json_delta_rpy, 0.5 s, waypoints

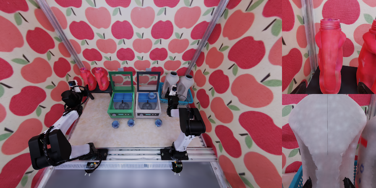R 492 -338 209, 98 -17 8, -17 -99 -1, 42. L 438 427 305, 98 18 -2, 18 -98 0, 68. Camera -52 -55 797, 64 0 -77, 0 -100 0

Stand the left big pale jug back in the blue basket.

{"right": {"position": {"x": -1.0, "y": -1.6, "z": -14.8}, "rotation": {"roll": 0.1, "pitch": 0.1, "yaw": 0.0}, "grip": 0.00}, "left": {"position": {"x": -0.5, "y": 0.2, "z": -0.2}, "rotation": {"roll": -0.1, "pitch": -0.3, "yaw": 0.2}}}
